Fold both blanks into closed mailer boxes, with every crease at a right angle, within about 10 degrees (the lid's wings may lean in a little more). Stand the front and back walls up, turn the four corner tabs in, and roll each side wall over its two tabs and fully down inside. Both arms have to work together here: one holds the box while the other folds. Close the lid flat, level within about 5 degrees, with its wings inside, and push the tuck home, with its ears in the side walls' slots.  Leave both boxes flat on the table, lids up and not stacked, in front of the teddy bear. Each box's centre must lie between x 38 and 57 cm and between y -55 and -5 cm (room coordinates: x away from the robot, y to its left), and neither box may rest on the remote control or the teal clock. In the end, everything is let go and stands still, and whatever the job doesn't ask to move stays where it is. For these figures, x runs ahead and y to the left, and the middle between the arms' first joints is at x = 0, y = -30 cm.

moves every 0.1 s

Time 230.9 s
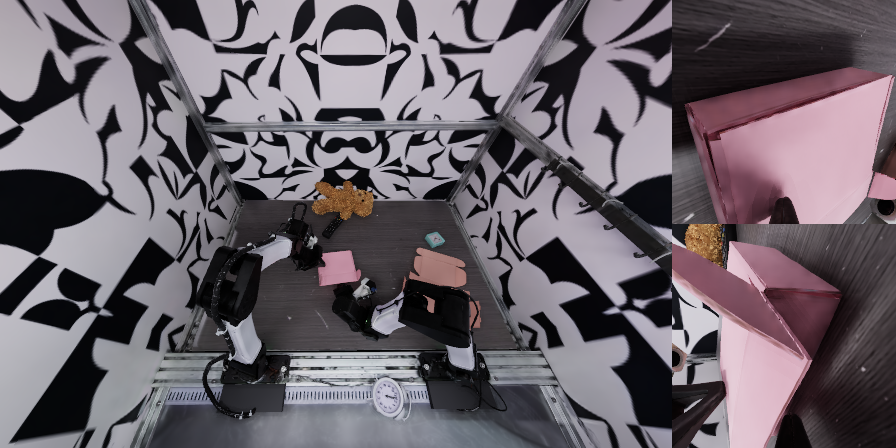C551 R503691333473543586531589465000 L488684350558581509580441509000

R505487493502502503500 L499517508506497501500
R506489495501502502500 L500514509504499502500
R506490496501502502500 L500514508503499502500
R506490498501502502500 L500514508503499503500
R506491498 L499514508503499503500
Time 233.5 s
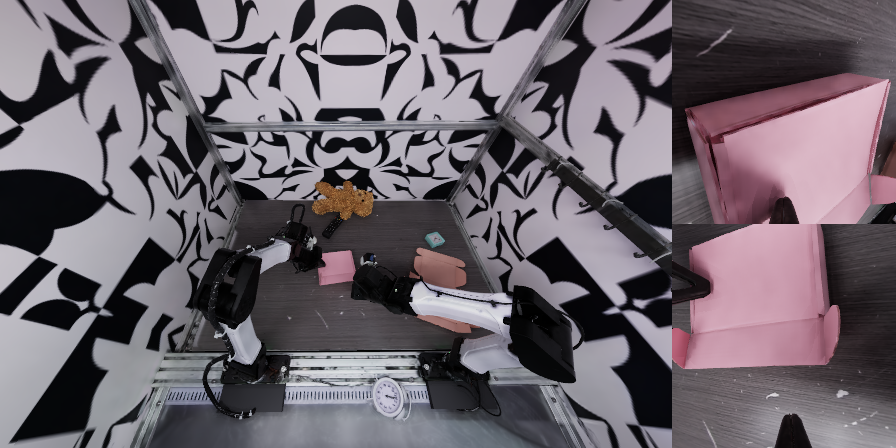C551 R517675324467581548594534507000 L488684350559579512579439508000

R493512534482487468500 L499514507502500504500
R497528525484492480500 L499514507502500504500
R512531504488494488500 L499514507502500504500
R512522500492496494500 L499514507502500503500
R508509502495496503500 L499514507502500504500
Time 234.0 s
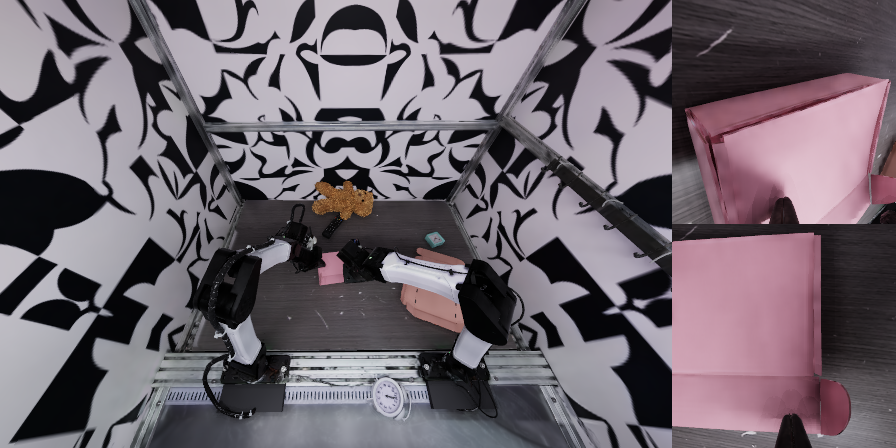C551 R515679336487593535599510512000 L488684350559579512579439508000

R507506502495496508500 L499514507502500504500
R505502501495495516500 L499514507502500503500
R497493503495494525500 L499514507502500503500
R491487504495492536500 L499514507502500504500
R488485504493491544500 L499514507502500504500
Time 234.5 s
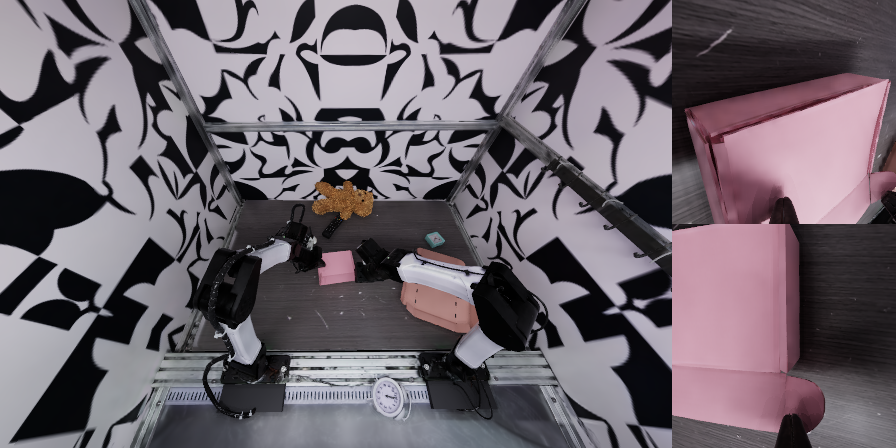C551 R523681336469591528595529512000 L488684350559579512579439508000

R491490504492490547500 L499514507502500503500
R492491504491490548500 L499514507502500503500
R491497504494492537500 L499514507502500504500
R489501504498493527500 L499514507502500504500
R483503503500493520500 L499514507502500504500
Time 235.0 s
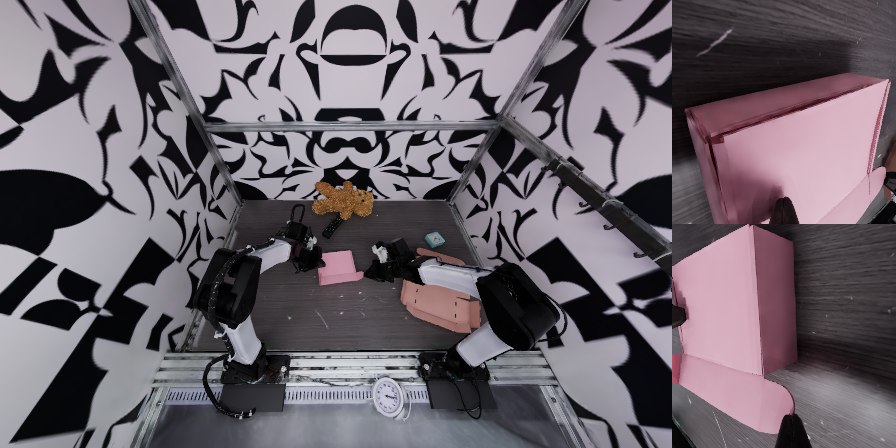C551 R528684338438576521578562506000 L488684350559579512579439508000

R482509500498493517500 L499514507502500504500
R485510500497495514500 L499514507502500504500
R486509500497496513500 L499514507502500504500
R487506499497497510500 L499514507502500504500
R488505498497497507500 L499514507502500503500
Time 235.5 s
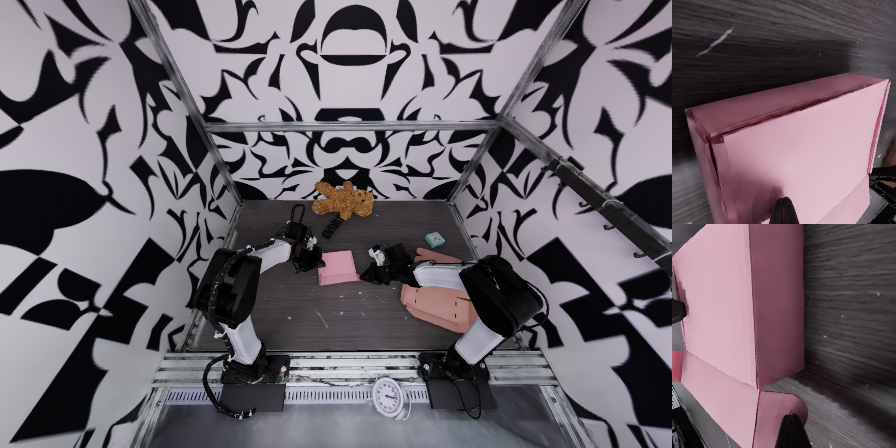C551 R524689337430569517571570507000 L488684350559579512579439508000

R490503498498497506500 L499514507502500504500
R492502498498497505500 L499514507502500504500
R504502497500498503500 L499514507502500504500
R517502495501499501500 L499514507502500503500
R515502495 L499514507502500503500
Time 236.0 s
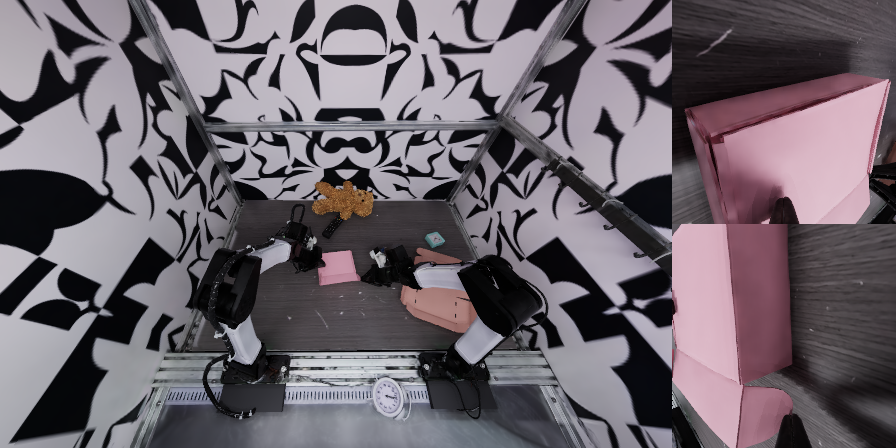C551 R526691336431570517572570505000 L488684350559579512579439508000

R508496500502499502500 L499514507502500504500
R499493502502497503500 L499514507502500504500
R497495501502497503500 L499514507502500504500
R497495501501497503500 L499514507502500503500
R497495501501497503500 L499514507502500504500
